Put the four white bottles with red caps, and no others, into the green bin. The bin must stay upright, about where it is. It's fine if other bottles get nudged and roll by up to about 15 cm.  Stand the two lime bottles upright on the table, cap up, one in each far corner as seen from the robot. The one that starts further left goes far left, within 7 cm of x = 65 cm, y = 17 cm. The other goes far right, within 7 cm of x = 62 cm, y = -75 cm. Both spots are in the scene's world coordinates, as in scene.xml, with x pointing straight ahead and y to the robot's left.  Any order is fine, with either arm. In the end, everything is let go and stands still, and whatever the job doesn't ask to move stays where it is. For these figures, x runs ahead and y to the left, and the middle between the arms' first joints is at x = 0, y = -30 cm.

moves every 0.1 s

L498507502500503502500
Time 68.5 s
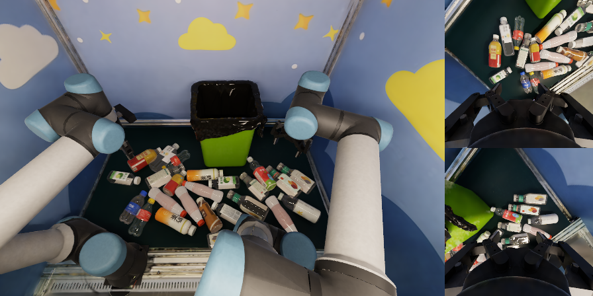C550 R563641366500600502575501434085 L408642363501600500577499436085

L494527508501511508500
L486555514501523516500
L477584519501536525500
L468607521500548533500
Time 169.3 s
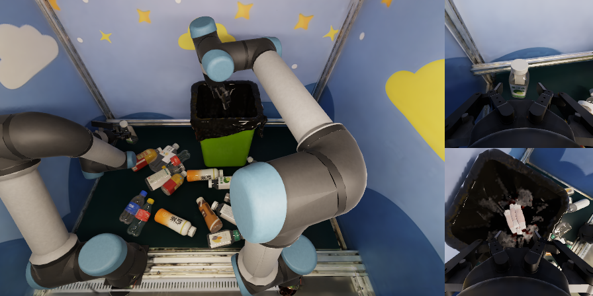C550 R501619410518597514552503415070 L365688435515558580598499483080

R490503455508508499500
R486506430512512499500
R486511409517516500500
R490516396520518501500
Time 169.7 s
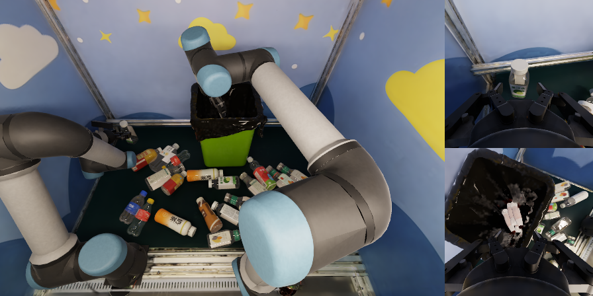C550 R498619396520596521545510411070 L365688435515558580598499483080

R495521394521518503500
R500523404519517504500
R503521424515513504500
R504516449510509503500
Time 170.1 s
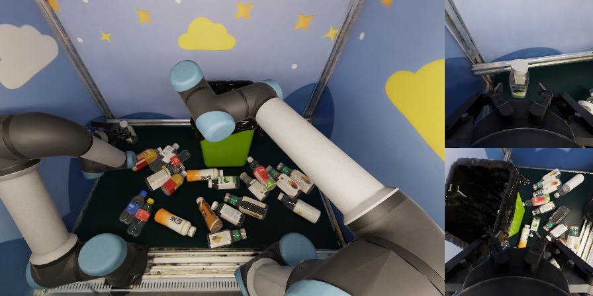C550 R497623373521592533532526409070 L365688435515558580598499483080

R503511470506505502500
R502508484503503501500
R502505492
R501504496
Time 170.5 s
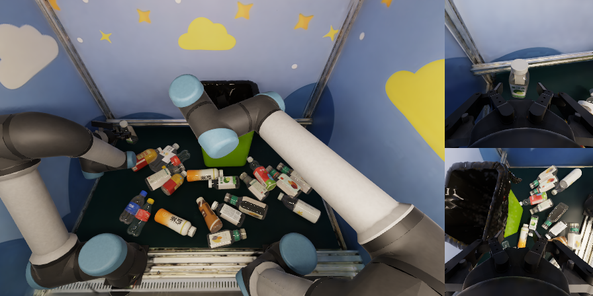C550 R497625368521591536528530409070 L365688435515558580598499483080

R501503498
R501503499
R501502500
hold
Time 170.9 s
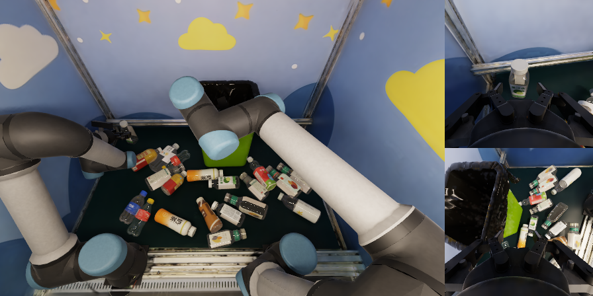C550 R498626367521591536528530409070 L365688435515558580598499483080

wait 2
R498509503499501498500
R495535507497506495500
R492573512494512490500
R490614512493518484500
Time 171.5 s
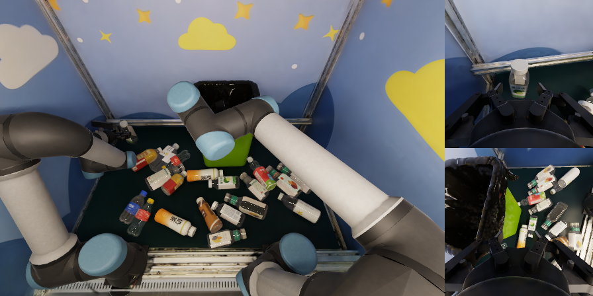C550 R497633369526591533525527407070 L365688435515558580598499483080

R491601509494516486500
R494623502495518481500
R500634493496518478500
R501609491497514481500
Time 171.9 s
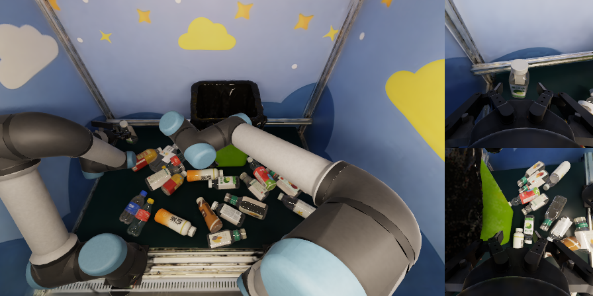C550 R495662370544587523514519403070 L365688435515558580598499483080

R507614484499514479500
R510604480500512480500
R511587481501509483500
R509562485501506488500
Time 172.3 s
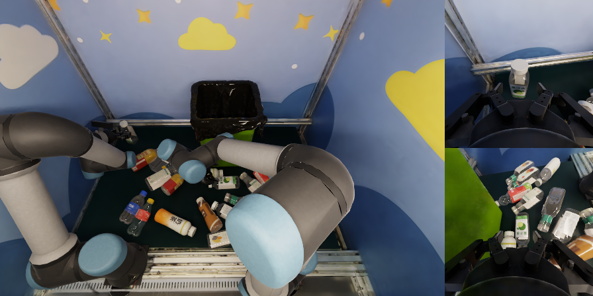C550 R497686366559579518507517402070 L365688435515558580598499483080

R506538490501504492500
R503520494501502496500
R501510497
R500505498
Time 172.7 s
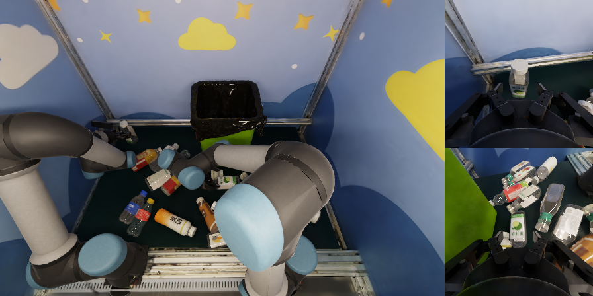C550 R498693365563576517505518402070 L365688435515558580598499483080

R500503499
R500502499
hold
hold
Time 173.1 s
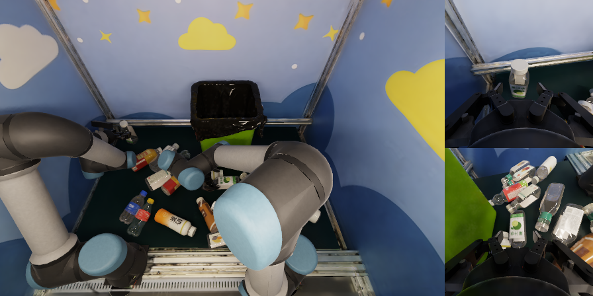C550 R498694364563575517505518402070 L365688435515558580598499483080

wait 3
R504503502500502500508
R508507504500504500508
R512511506500506501508
R514514507500507501508
